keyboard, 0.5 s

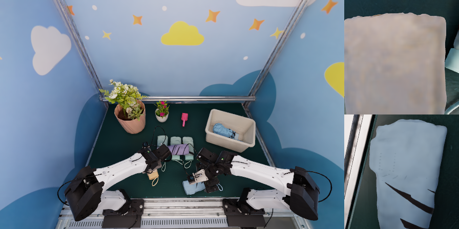R 166 812 240, -24 97 -6, -28 -1 96, 92. L -119 811 326, -17 92 36, 93 3 37, 50. Camera 898, 1 76 65, 100 -1 0

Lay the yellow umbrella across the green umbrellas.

R> f45 s10 k1 q1 l2 L> d65 r34 w72 k1 e46 l1 x42
